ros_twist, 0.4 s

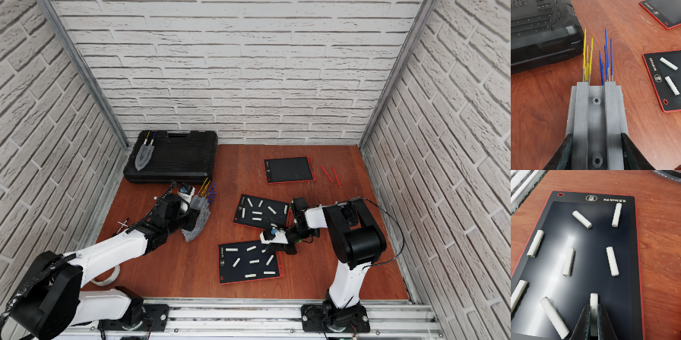R 218 -111 19, -19 75 -63, 97 24 -1, 5. L 324 166 107, 72 -24 -66, -32 -95 0, 42. Camera -134 -58 910, 63 0 -78, 0 -100 1

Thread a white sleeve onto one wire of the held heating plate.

right_twist: {linear: {x: 0.001, y: 0.003, z: 0.038}, angular: {x: 0.01, y: 0.00, z: 0.00}}
right_gripper: {position: 0.000}
left_twist: {linear: {x: -0.002, y: 0.000, z: 0.044}, angular: {x: 0.00, y: 0.01, z: -0.03}}
left_gripper: {position: 0.000}
